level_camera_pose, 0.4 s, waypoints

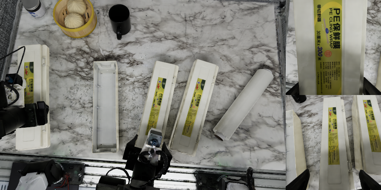R 19 626 -14, 16 70 70, 96 5 -27, 82. L -348 625 85, -8 94 33, 99 5 10, 83. Camera 780, 0 98 21, 100 0 0
R505657247516570570596505473082 L413656271492594533599505510083

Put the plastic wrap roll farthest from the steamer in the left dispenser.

R537657258522578559588510454082 L414658272499595532600501500070
